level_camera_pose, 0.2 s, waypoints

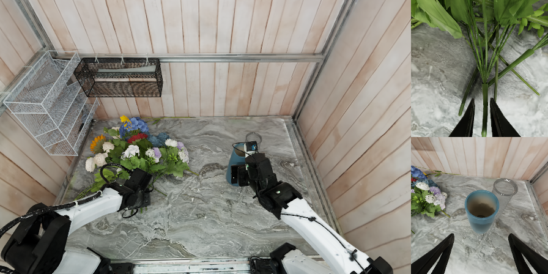R 151 691 426, -11 59 80, 99 -1 14, 93. L -266 866 372, -9 93 37, 98 1 21, 24. Camera 901, 0 77 63, 100 0 0
R538673357489559580599499514093 L434717343491593537598501521024

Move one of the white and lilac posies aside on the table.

R538672357489559580599500513093 L434716343491593537598501521023
